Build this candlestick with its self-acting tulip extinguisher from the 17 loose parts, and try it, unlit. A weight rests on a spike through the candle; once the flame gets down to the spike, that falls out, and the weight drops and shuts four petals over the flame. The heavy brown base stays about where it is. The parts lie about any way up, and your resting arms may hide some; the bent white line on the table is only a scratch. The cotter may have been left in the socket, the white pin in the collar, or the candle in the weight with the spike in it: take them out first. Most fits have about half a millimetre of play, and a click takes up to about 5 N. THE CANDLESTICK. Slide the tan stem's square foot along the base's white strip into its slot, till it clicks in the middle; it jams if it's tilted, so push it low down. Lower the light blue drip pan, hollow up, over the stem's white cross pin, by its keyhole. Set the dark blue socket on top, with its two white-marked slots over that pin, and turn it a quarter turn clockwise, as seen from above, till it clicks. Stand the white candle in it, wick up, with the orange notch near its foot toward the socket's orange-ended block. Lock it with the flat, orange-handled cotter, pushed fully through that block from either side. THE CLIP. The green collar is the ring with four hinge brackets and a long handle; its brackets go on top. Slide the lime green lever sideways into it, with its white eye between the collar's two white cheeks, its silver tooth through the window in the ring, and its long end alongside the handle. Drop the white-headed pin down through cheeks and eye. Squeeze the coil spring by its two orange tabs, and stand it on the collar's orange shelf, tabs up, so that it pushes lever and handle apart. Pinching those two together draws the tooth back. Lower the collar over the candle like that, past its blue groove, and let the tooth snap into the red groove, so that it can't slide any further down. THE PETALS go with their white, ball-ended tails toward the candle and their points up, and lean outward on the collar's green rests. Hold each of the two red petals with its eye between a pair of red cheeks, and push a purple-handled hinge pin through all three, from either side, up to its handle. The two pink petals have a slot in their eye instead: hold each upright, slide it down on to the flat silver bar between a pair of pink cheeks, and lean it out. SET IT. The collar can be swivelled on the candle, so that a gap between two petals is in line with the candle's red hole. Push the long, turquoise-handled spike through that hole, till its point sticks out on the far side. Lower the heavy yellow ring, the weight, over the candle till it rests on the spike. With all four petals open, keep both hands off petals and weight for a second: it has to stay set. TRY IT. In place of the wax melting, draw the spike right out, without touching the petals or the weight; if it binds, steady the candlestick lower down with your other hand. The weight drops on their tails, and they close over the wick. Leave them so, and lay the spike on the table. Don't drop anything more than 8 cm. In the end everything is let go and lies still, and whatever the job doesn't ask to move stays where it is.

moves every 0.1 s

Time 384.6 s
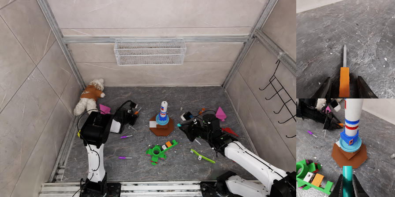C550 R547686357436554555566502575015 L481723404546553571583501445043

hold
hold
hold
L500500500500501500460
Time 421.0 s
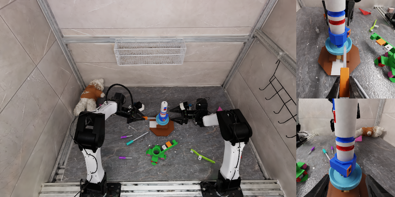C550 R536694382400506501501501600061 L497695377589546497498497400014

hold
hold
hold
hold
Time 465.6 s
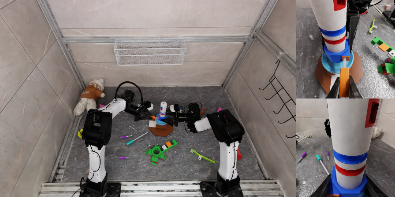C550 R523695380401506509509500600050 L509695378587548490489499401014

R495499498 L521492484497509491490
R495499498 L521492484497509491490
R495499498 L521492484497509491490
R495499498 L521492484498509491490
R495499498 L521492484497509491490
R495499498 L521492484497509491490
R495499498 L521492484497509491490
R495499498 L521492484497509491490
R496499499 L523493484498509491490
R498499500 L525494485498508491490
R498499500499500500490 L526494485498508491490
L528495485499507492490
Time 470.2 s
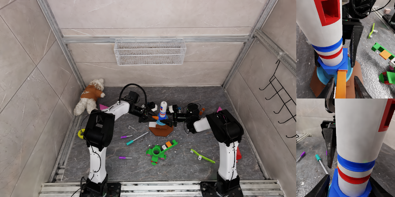C550 R521695380401507509509498600059 L516695376588546489489498401031

R504500500498500500513
R504500500499500500513
R503500499499499500508
R501500498
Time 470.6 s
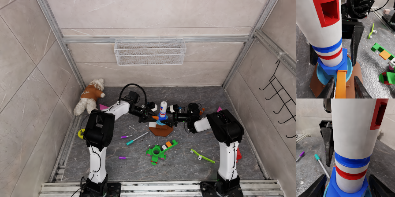C550 R522695381401507510510498599071 L516695376588545489489498401031

R500500498
hold
hold
hold
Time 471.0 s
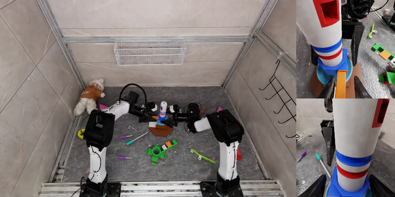C550 R522696380401507509509499600071 L516695376588545489489498401031

hold
hold
R508499500499502500500 L495495504
R516498501498503500500 L491489508
R523499499498503500500 L483485509
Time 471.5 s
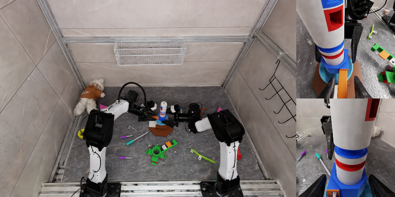C550 R525697381401507511511500599071 L514692378589545489489498401031

R525497497 L478487506
R524493494 L481490486497496505506
R523492492 L488490469496492510506
R515492492 L494490471497493509500
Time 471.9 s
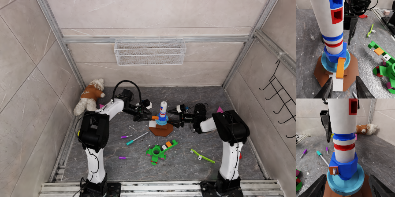C550 R533697381401507513513503599071 L508690374587548491493494400037

R519485490503498499500 L501487470500490512510
R523478487505497498500 L503493471501486514510
R522478487505498498500 L501504473498486514505
R522474486506497497492 L501506477499485514509
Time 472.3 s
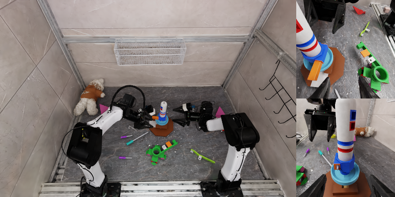C550 R540690379401508513513499599070 L509687362582557496501492400048

R521476482504497496492 L500509483501483514509
R522475481503496495495 L499515479500482515505
R524469482504497495493 L501515477501482515509
R524468481504496495493 L500514480502481514509
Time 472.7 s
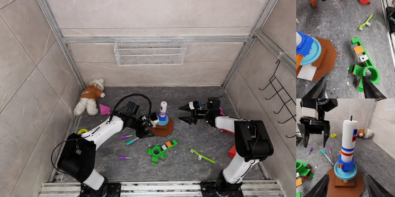C550 R548680377402512513513492599060 L510691351574567503512490401061

R523472478502496495500 L499515482502480514505
R523473475501495496494 L498515482502479514510
R522472472500495496494 L498515481502479514510
R520472470500495497500 L497514483502479513505
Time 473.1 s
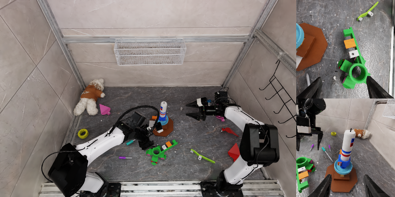C550 R556671376402517514511485598053 L511695341564576508523491403073

R516477471499495498500 L497514484503479513500
R511485474497496500500 L496513488503479512500
R507493478494496501500 L495512490503480511500
R505495482495497501500 L494510494503482509500
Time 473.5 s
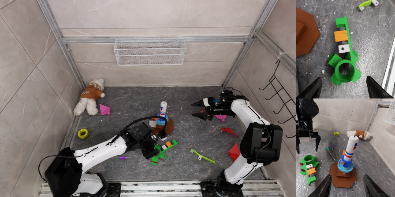C550 R561664370403519511508481598053 L513700331552584515536494407073

R504494488496498501500 L492508499504484507500
R502496490497498501500 L493509502504487505500
R500498493497499501500 L494509505504489504500
R499500496496499501500 L497508506504491503500
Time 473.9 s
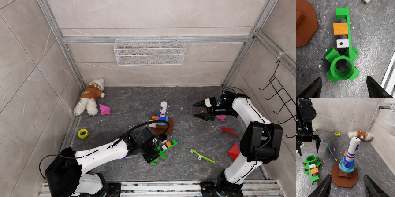C550 R562662368402519510506481598053 L512703329547587518544495410073

R499501497496499500500 L499508506504493502500
R499501497496500500500 L500510506504494502500
R500500497496500500500 L501512506504494502500
R500501498497500500500 L501511506504494502500
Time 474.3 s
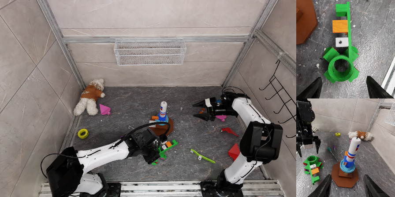C550 R562662368402519510506482598053 L512705328545587519546495411073

R500501498 L501507507505495501500
L500504508505495501500
L500503509505495501500
L500503508505496501500
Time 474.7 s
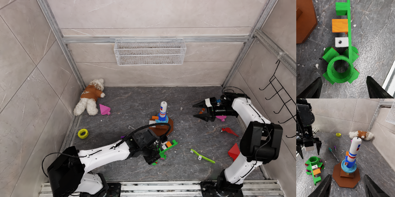C550 R562662367402519509506484599053 L512706328544588519547496412073

L500503508504496501500
L499502508504496501500
L499502506504497501500
L499502504503498500500
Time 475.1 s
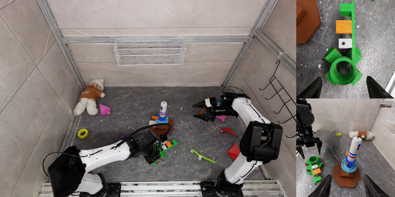C550 R562662367402519509506484599053 L512706330543587523549499413073

L499501502
hold
L501498501
hold
